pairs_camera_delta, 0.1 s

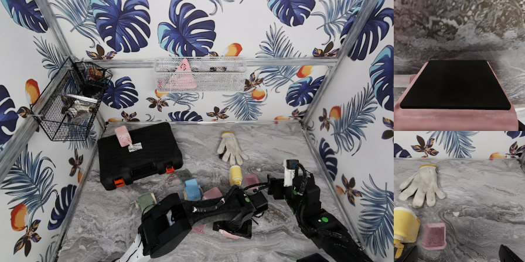R 310 172 783, -2 -36 93, 100 -2 1, 80. L 127 378 798, -2 67 74, 98 17 -13, 88. Camera 872, 0 -67 -74

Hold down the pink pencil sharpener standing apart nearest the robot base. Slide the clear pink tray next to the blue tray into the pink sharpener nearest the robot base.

R: position x=+0 y=+0 z=+0 rotation rx=+0.1 ry=+0.1 rz=+0.1 grip=+1 | L: position x=+3 y=+1 z=-3 rotation rx=-0.5 ry=+0.7 rz=+0.1 grip=+4
